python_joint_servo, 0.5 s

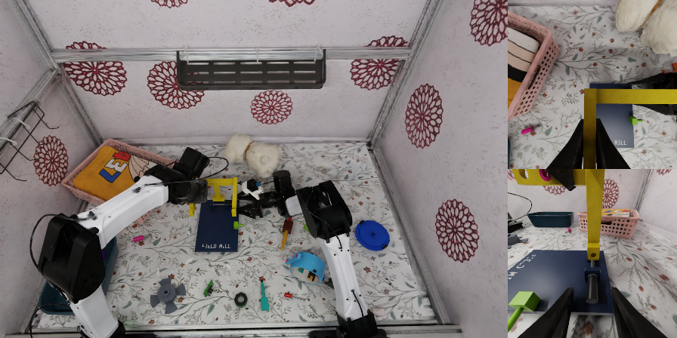R joints 17 143 80 32 -70 -30, 438 -3 32, 0 98 -18, 100 0 1, 49. L joints -30 104 84 -45 -14 -26, 397 123 156, 50 -1 -87, -2 -100 0, 12. Camera -136 -55 900, 65 -1 -76, -2 -100 0
right.servo_j([0.296, 2.491, 1.390, 0.552, -1.216, -0.515])
right.gripper.move(0.049)
left.servo_j([-0.526, 1.807, 1.473, -0.789, -0.245, -0.455])
left.gripper.move(0.012)

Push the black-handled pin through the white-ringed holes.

right.servo_j([0.297, 2.493, 1.393, 0.551, -1.210, -0.515])
right.gripper.move(0.009)
left.gripper.move(0.000)
